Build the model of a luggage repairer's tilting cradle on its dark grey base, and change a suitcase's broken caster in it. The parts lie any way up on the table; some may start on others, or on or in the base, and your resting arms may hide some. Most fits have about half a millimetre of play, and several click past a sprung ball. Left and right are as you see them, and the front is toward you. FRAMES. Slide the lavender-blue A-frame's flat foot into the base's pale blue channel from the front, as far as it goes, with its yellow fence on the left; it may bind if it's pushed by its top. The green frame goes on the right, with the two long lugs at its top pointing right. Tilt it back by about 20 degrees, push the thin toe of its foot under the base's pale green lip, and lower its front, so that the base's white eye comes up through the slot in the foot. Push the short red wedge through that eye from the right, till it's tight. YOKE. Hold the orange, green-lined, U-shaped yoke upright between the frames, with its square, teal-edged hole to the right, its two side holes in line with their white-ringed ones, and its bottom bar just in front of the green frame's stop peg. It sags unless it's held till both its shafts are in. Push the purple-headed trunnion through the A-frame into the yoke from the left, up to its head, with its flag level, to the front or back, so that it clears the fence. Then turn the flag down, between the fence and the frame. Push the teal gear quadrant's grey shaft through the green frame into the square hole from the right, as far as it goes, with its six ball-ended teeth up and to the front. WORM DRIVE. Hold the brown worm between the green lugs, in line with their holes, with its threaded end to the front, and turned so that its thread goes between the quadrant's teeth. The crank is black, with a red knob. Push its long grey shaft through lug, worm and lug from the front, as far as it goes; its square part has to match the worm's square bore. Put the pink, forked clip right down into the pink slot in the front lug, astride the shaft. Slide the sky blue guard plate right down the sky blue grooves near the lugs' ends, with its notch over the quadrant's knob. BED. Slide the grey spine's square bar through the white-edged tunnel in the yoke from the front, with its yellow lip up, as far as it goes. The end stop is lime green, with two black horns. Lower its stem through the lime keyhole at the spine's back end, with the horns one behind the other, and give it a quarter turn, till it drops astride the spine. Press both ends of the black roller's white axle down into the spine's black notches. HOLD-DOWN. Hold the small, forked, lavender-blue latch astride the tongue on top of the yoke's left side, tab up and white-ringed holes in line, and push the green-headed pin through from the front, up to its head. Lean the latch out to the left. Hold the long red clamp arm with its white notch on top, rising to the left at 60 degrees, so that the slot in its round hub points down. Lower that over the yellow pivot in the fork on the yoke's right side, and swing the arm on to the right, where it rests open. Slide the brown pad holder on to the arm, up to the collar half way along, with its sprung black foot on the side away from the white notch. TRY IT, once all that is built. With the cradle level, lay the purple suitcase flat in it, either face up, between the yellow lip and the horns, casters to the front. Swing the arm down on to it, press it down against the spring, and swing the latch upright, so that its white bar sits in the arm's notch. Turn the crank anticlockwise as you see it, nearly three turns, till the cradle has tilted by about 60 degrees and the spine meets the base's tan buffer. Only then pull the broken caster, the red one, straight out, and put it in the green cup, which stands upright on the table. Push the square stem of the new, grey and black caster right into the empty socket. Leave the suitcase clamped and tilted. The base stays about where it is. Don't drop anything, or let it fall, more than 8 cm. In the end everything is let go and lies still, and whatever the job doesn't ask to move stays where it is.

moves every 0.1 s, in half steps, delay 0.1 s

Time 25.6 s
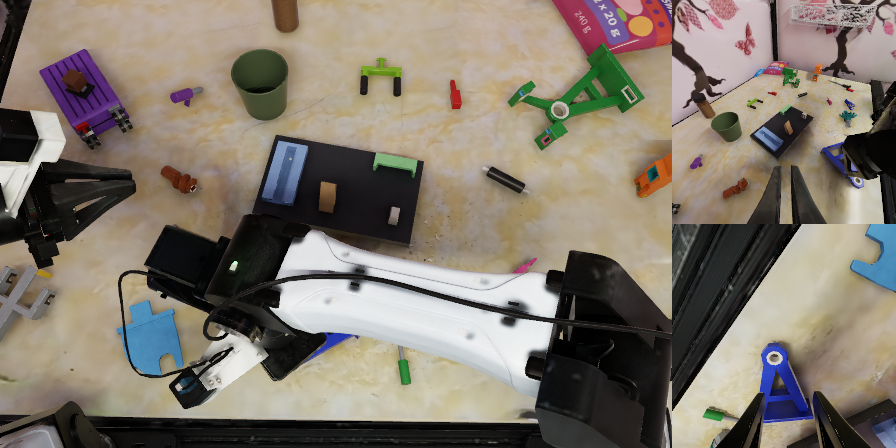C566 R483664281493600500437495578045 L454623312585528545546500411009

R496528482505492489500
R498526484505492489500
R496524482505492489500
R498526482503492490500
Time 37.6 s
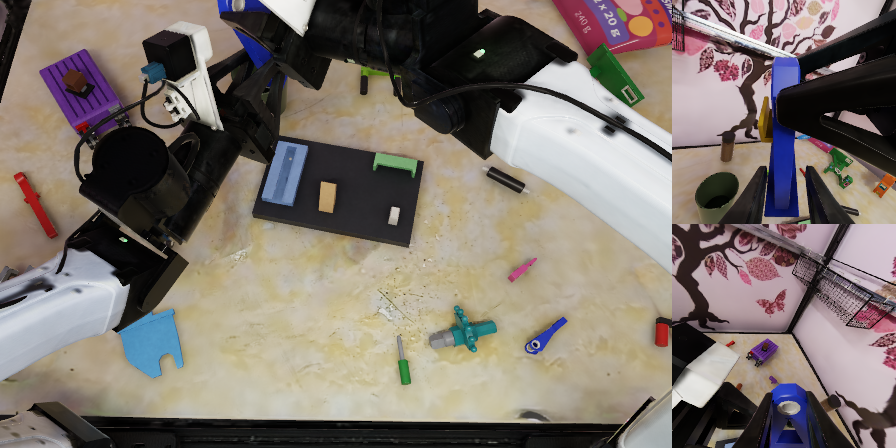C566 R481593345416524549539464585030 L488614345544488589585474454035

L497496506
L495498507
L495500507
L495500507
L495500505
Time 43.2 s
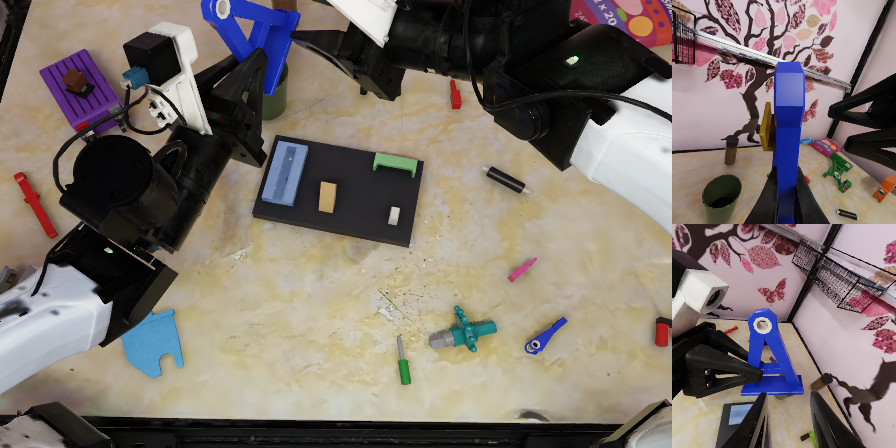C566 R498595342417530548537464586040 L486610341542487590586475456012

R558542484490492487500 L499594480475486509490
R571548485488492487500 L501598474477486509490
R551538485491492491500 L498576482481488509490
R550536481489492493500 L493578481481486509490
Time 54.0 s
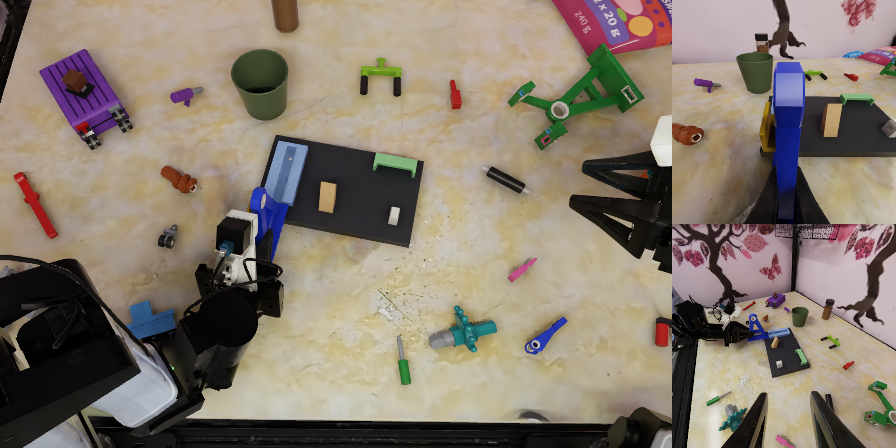C566 R563620312417529548550501587040 L480670319521526594598498479012

L499504504
L499504504
L501504506
L501504508496500502490
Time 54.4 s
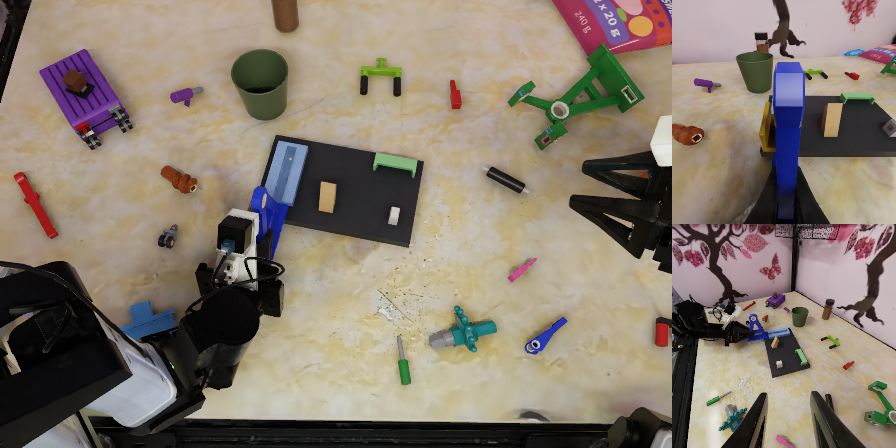C566 R563620312417529548550501587040 L480669319521527594598499479012

L503502510
L506502513
L508502517
L510502519
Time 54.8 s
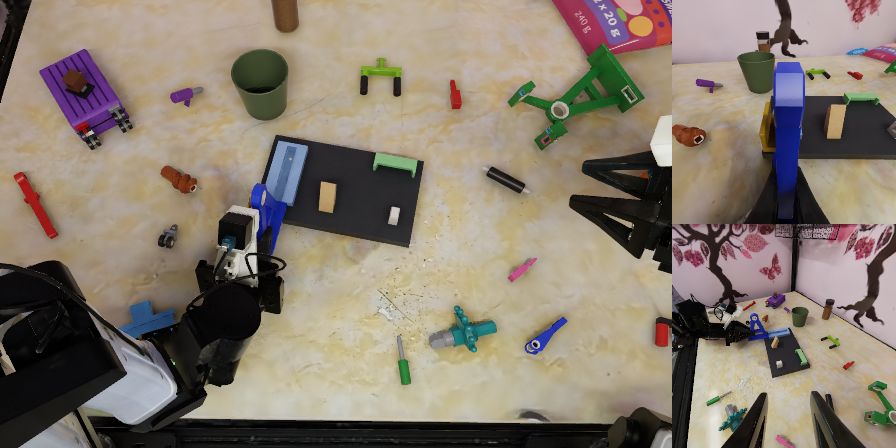C566 R563620312417529548550501587040 L480669320520527594598500480012

L511502521
L509502523
L509502521
L509502521
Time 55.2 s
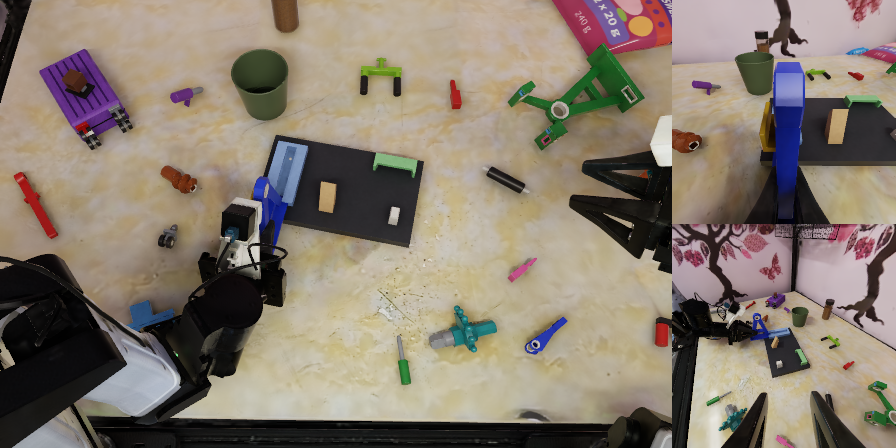C566 R563620312417529548550501587040 L481669323520528594598500479012

L509502523
L509502523
L509502523
L509502521
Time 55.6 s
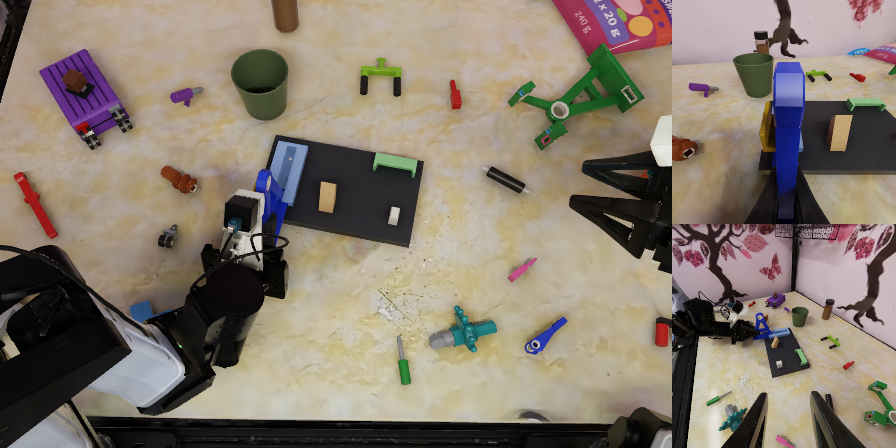C566 R563620312417529548550501587040 L481669325520528594598500479012

L509502521
L509502521
L509502523
L509502523
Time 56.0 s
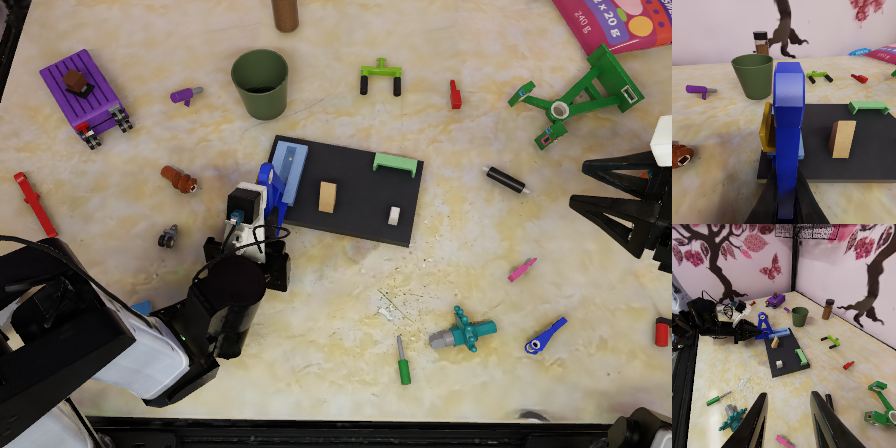C566 R563620312417529548550501587040 L482669328520528594598500479012

L509502523
L509502523
L509502523
L509502523
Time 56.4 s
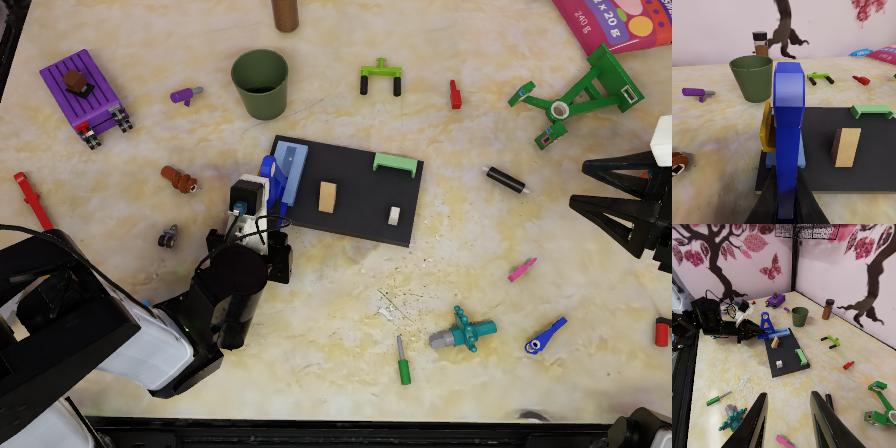C566 R563620312417529548550501587040 L482669330520528594598500479012

L509502523
L509502521
L509502523
L510502527
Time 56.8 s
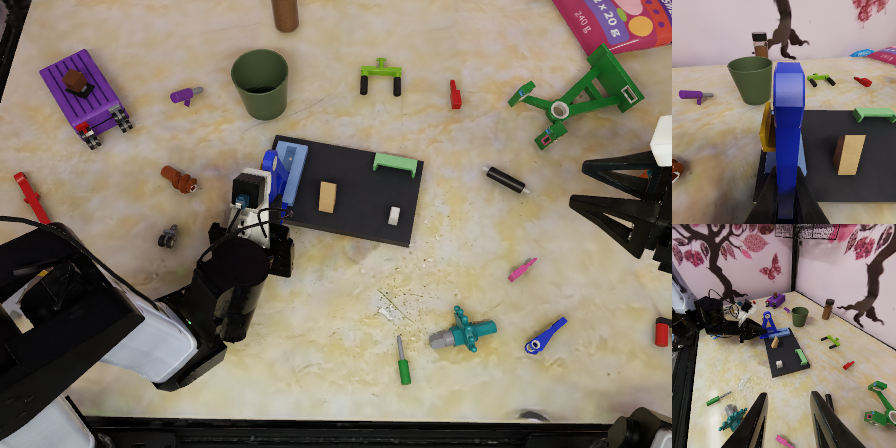C566 R563620312417529548550501587040 L483669332520528594598500479012

L510500529
L510502531
L510500527
L510500527
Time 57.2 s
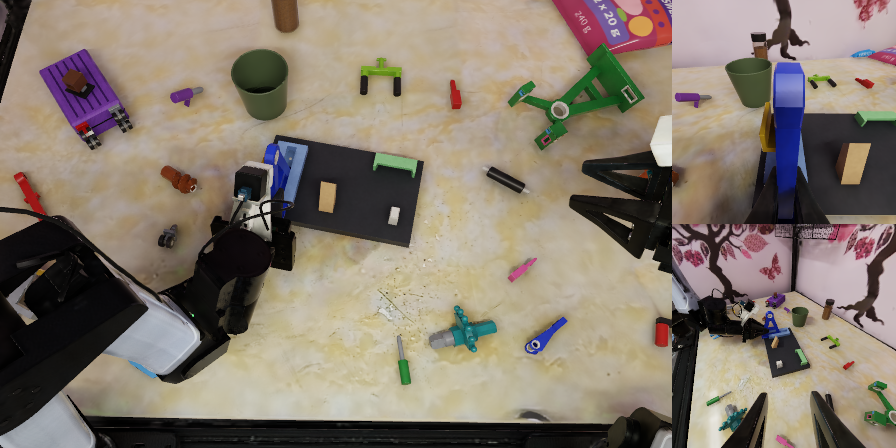C566 R563620312417529548550501587040 L483669334520528594598500479012

L510500529
L510500527
L509500525
L507500523
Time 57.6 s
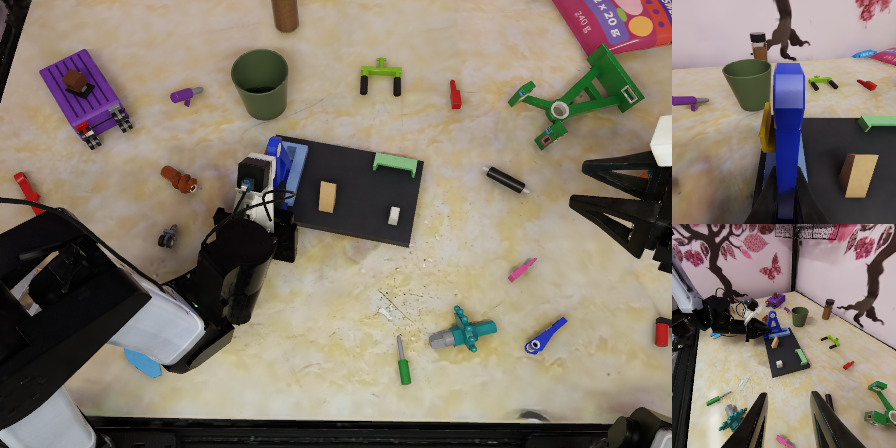C566 R563620312417529548550501587040 L484669337520529594598500479012

L507500519
L507500523
L507498525502500498490
L508494527504500498490
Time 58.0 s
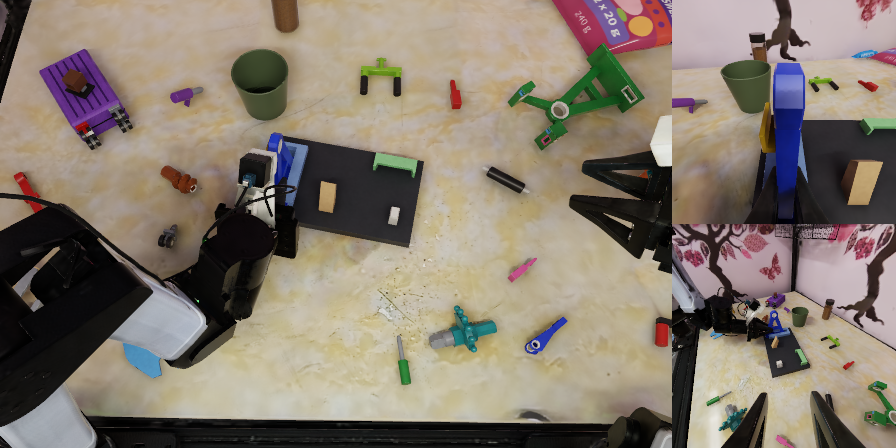C566 R563620312417529548550501587040 L484669338520529594598500479012

L507488523505500495490
L507490519505500495490
L506486517507500495490
L507480519509498493490
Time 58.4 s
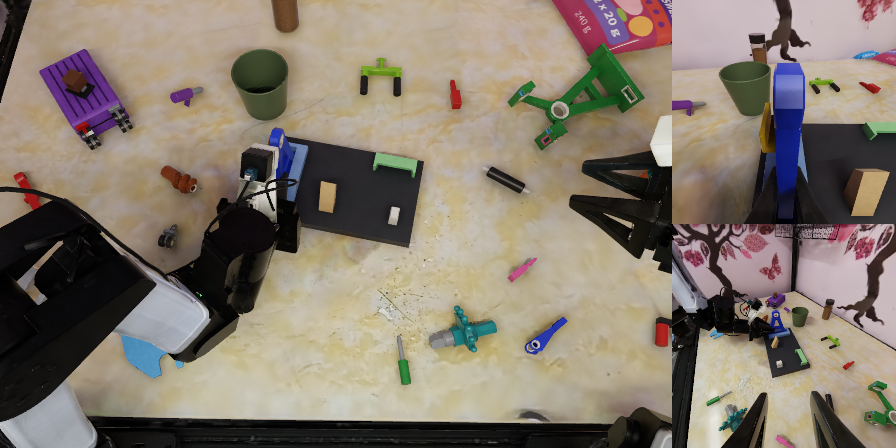C566 R563620312417529548550501587040 L485669340520529594598500479012

L507478519507498493490
L507474521509498493490
L507468523511498491490
L507468521511498491490
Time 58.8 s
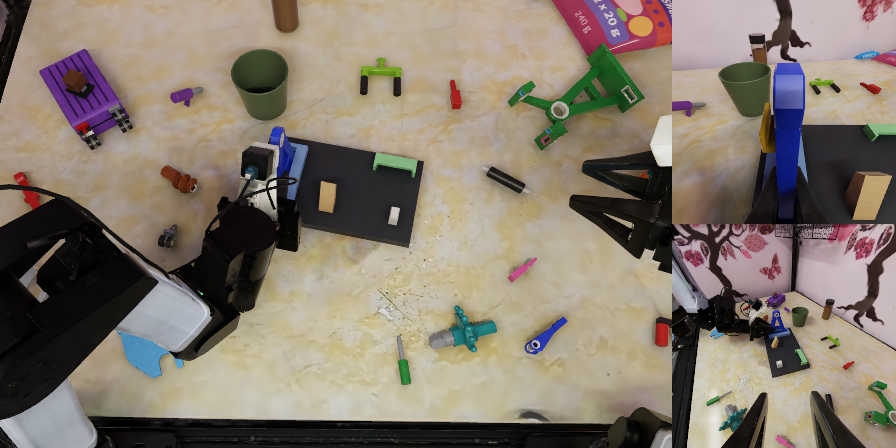C566 R563620312417529548550501587040 L485669341520528594598500480012

L507462523513498488490
L507458525515496488490
L507458525515496488490
L507458525515496488490
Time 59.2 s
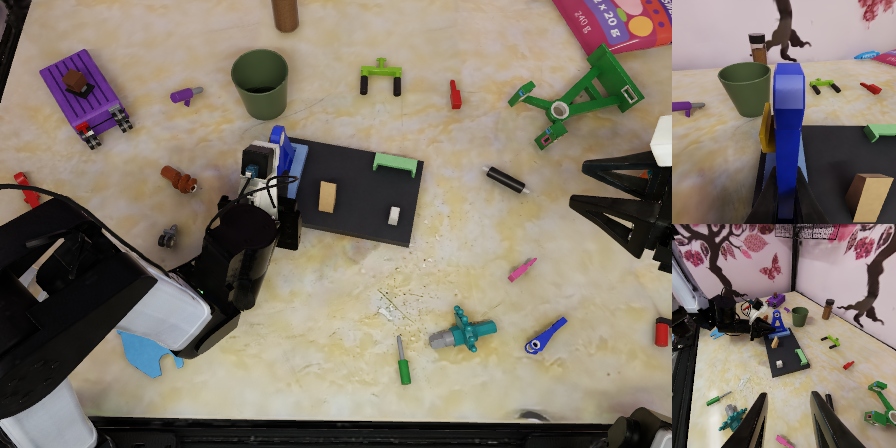C566 R563620312417529548550501587040 L485669341520529594598500479012

L507458523515496488490
L507458523515496488490
L507458523515496488490
L507460523515496488490
L507460521515498488490
L507460519515498488490
L500500500500500500490
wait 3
L502498500
L504498498
L504500498
L501500496
L501500496502502500514
L501500496502502500511
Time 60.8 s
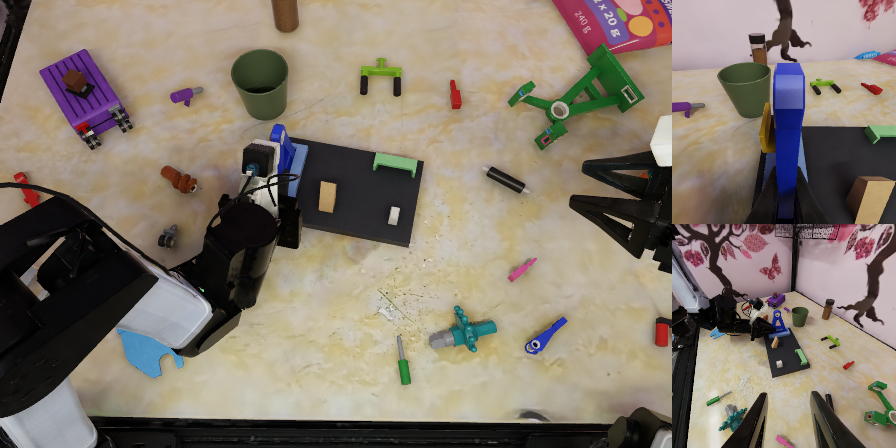C566 R563620312417529548550501587040 L485669341519529594598500480012

L503500496502502500509
L509492495
L511488495503504496500
L511486495503504496500
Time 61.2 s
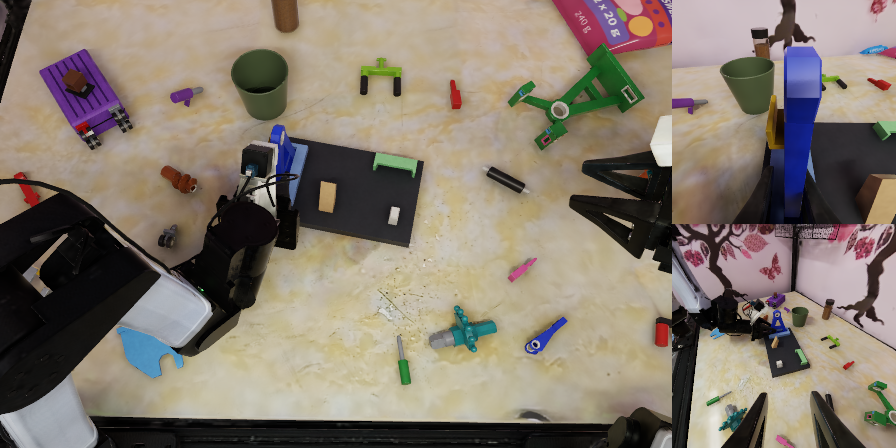C566 R563620312417529548550501587040 L483671342518530594598502481023

L503484479
L498482470503500496500
L496480470
L497474474505498495500
L497474478505498493500
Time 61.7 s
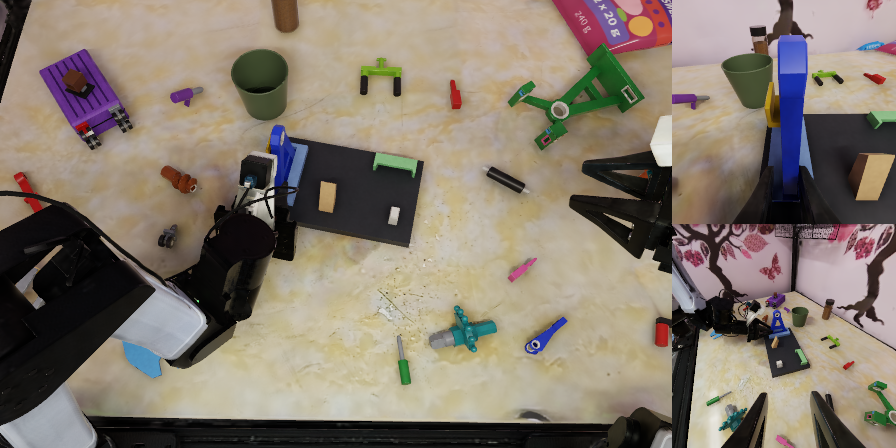C566 R563620312417529548550501587040 L483671338518531593598503480022

L497476478503498494500
L499478480503500494500
L499480480503500494500
L499484480501500494500
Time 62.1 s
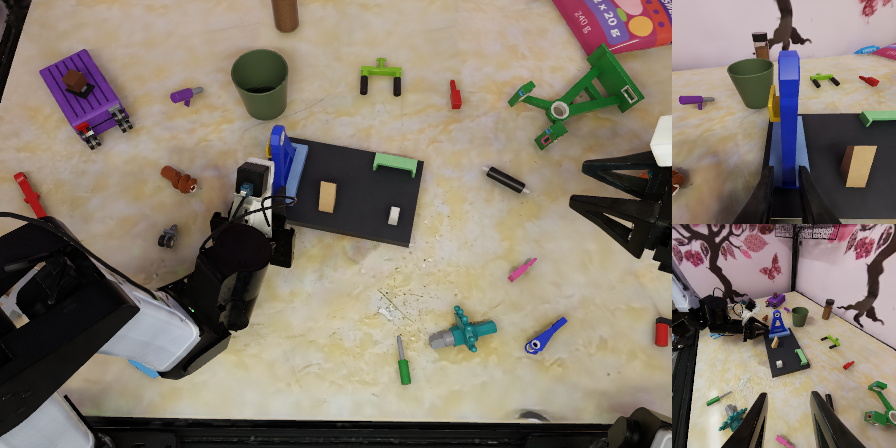C566 R563620312417529548550501587040 L482669334518529594598503480022

L499484480501500494500
L500484484501500494500
L499488490499498494500
L499492494
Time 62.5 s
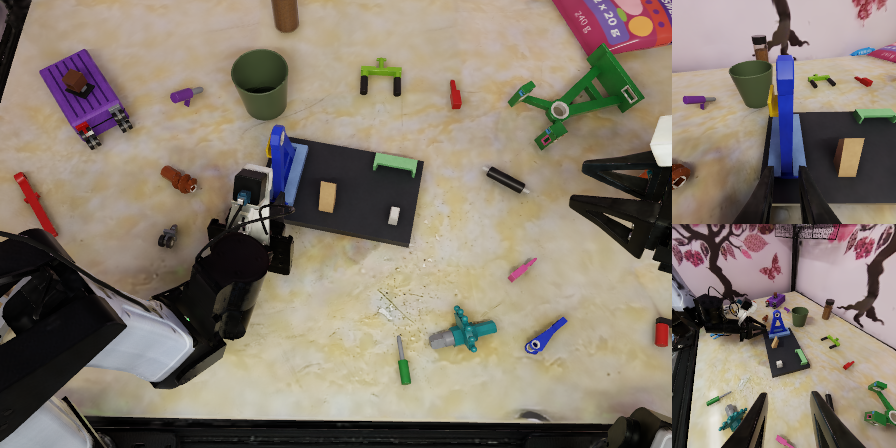C566 R563620312417529548550501587040 L482668332519529594598503479022

L499494496
L501494496
L501492496501500494500
L502492498
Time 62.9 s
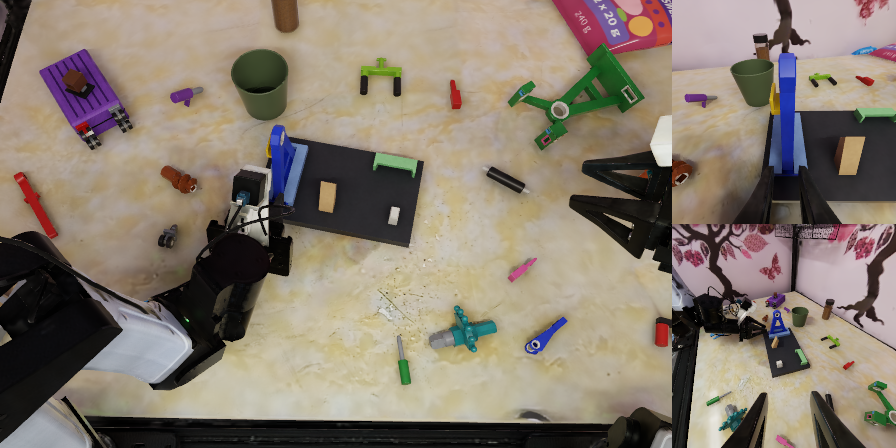C566 R563620312417529548550501587040 L482668332519529594598502480022

L500496498
L502496500
hold
L502496500
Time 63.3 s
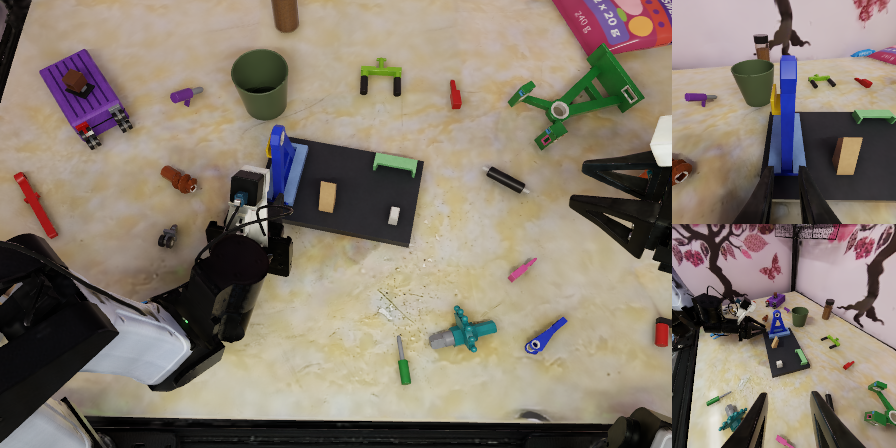C566 R563620312417529548550501587040 L482667331519529594598501480022

hold
hold
hold
hold
hold
